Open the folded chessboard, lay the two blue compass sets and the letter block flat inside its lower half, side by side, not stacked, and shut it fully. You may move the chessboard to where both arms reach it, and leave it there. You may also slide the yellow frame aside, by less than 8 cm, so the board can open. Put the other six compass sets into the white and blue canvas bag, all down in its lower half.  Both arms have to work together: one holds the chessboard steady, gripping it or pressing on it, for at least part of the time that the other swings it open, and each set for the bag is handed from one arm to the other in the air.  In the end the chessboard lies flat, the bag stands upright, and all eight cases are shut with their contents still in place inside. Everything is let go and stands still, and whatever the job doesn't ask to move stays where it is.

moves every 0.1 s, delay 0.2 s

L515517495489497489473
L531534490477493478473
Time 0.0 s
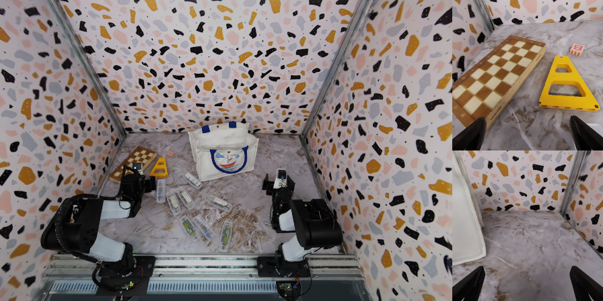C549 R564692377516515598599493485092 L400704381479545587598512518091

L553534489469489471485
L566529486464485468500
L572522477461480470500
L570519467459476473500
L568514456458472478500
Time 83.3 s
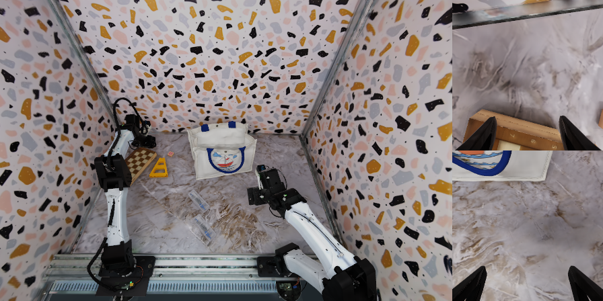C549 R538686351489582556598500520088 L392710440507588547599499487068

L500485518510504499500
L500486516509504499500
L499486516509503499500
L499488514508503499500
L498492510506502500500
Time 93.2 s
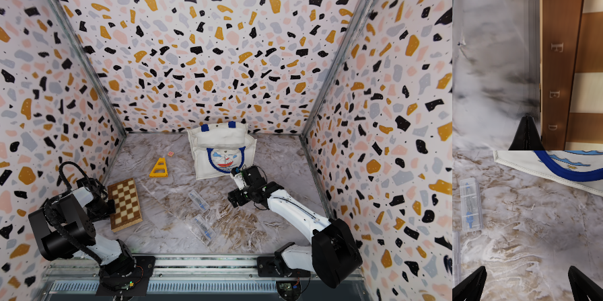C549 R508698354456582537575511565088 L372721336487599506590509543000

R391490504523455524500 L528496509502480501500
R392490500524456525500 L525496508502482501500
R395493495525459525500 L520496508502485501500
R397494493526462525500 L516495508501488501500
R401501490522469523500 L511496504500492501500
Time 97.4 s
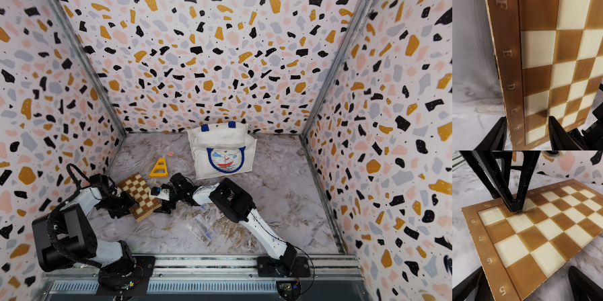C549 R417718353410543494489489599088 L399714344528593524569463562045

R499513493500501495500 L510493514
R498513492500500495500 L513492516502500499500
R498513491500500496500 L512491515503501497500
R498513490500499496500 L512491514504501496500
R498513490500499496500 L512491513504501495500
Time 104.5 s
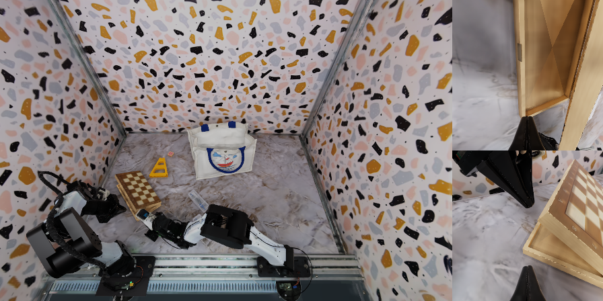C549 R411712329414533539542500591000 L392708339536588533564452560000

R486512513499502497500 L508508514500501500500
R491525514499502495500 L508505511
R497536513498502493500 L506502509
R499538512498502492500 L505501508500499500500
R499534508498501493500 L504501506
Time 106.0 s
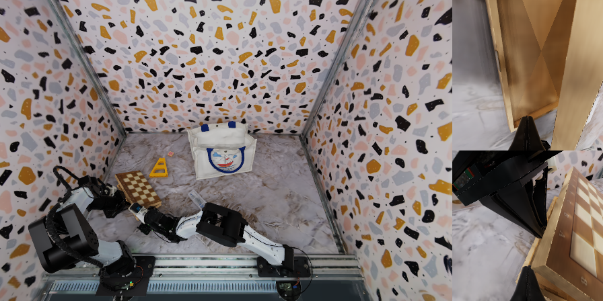C549 R404713336416534542544500590000 L396709345536588532565452558000

R499496497
R499496497
R499496498
R500496499
R500496500
R500496500
R500496500
R500496500
R500496500
R500497500
R500497500
R500497500
R500496500
R500497500
R500497500
R500497500
R499504500501500502500
R498511500501500503500
R498523500
R499538500
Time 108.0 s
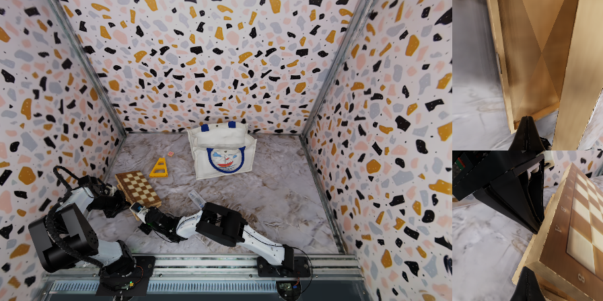C549 R403712336415532542545500589000 L396710345536588532565452558000

R502554499499500496500
R504562499499499493500
R503546499499500495500 L504494502498499500500
R504546498498499492500 L508489503496497500500
R506546498498499490500 L510483507496496501500
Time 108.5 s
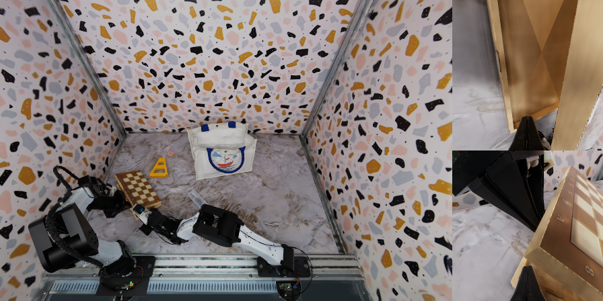C549 R402715336413525543545502589000 L396710345536588532565452558000

R506546498497499489500 L508477509497496502500
R506547497497499489500 L511470514498495503500
R506547497497499489500 L514465518498495504500
R507546497497499488500 L517464521497495506500
R509546496497499488500 L518467522495494508500
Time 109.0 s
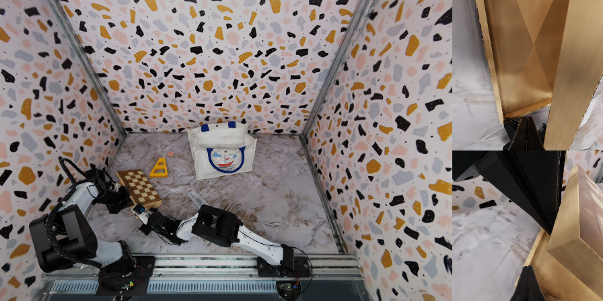C549 R401715337413522544546502589000 L401704348533591526567458562000

R510546496497499487500 L520472522493494510500
R510546496497499487500 L520478523491494511500
R510546496497499487500 L521485524490494511500
R510546496497499487500 L520489524490494511500
R510545496497499486500 L521494525491495511500
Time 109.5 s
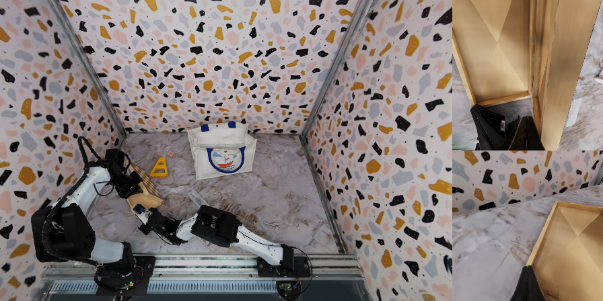C549 R401715337413521544546502589000 L412694358522596518572472564000

R511545496497499486500 L522497526492496512500
R511545496497499486500 L519499521494498509500
R511545496497499486500 L515500517495499507500
R512527495496499484500 L501493504497499505500
R514509495495499482500 L490487494498499503500
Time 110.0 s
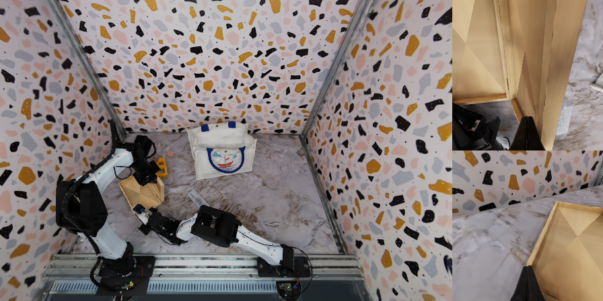C549 R401715337413521544546502589000 L424694368512599508575486564000

R517497493495499481500 L486481490499499503500
R520487491495499481500 L485475490
R545487501490499477500 L487469492
R569486511485499473500 L488466493503500502500
R586477520483502475500 L487467492
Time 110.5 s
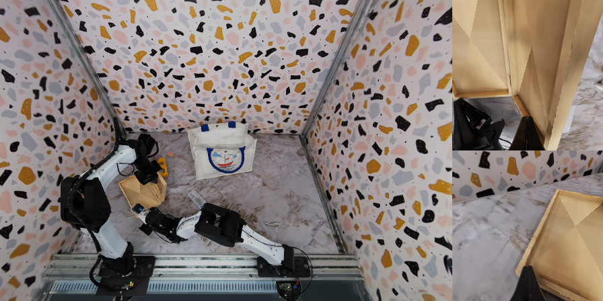C549 R407717335419541542545498589000 L422692366510599504575490566000

R589461531484506482500 L487469491
R588456528486509487500 L487469491
R587461518486509489500 L488469491
R588467511486510490500 L514478487498492501540
R590469508486511491500 L540488482494484500540
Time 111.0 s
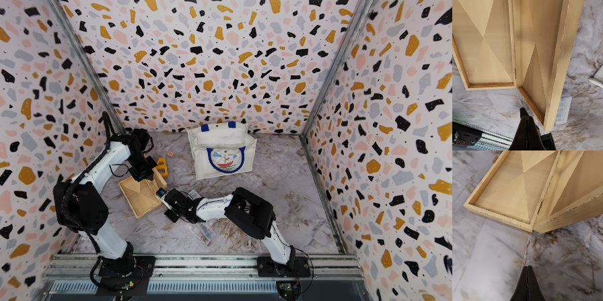C549 R443710346440571537554502584000 L420684365510599504574489566000

R591469507488514492500 L560501479492484502540
R592468507490516494500 L567509480492486504522
R591468504493518495500 L563522491496490506515
R592470502494519496500 L559532501501493509500
R592471499496521496500 L557538509507496509500
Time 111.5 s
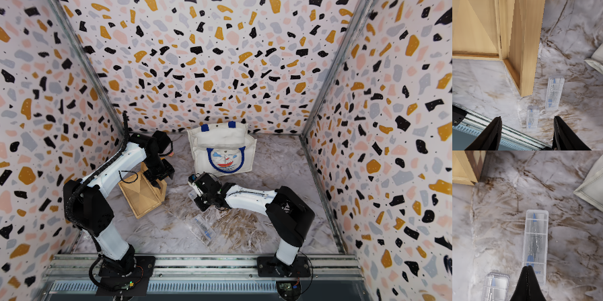C549 R480702351458584535571506571000 L443685357508600496570497572060

R593473498498523496500 L556541512511498509500
R592474496502525496500 L545537511511498508500
R592474495504527496500 L535533508510497507500
R580476495507525497500 L521524506508497506500
R568477496508523498500 L511518505506497505500
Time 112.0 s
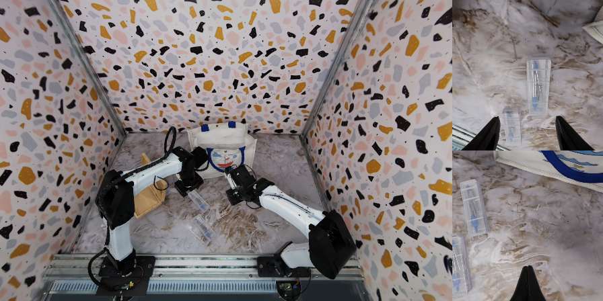C549 R517693352475587543590504544000 L467701356498600502573500568060

R547483496508517499500 L504511503504498504500
R533486497507512499500 L500509502503498504500
R520489499506508500500 L497506501502498504500
R514489501506505500500 L495505502501498504500
R508490501506504501500 L495504501500499503500
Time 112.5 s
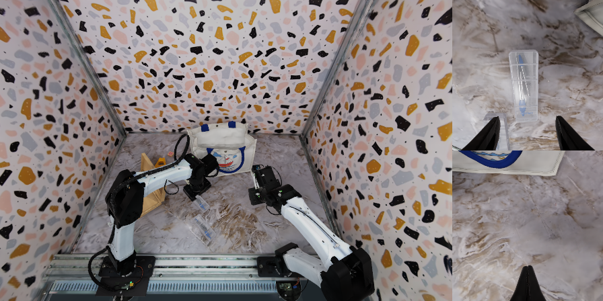C549 R536688350488585551597500524000 L471705356497600507572498569061

R506490501506502501500 L494504501500499503500
R504491502506502501500 L494503501500499503500
R503490502506502501500 L495504501500499503500
R503490502506501501500 L495504501500500503500
R503490502506501501500 L496503500
